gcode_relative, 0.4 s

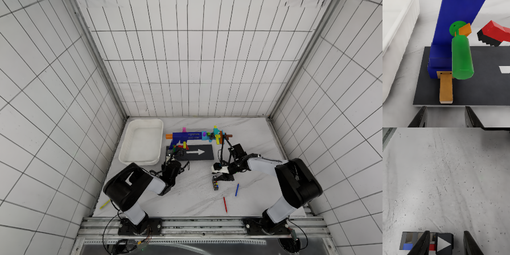R 231 -74 64, -11 77 -63, 99 15 1, 35. L 333 175 48, 87 5 -49, 6 -100 0, 35. Camera -120 61 893, 65 0 -76, 0 -100 0

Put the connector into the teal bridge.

T1 G91 G1 X-0.1 Y-0.2 Z-0.5 A0.0 B0.0 C0.0 S35.2
T2 G91 G1 X0.0 Y0.0 Z0.0 A0.0 B0.0 C0.0 S35.3
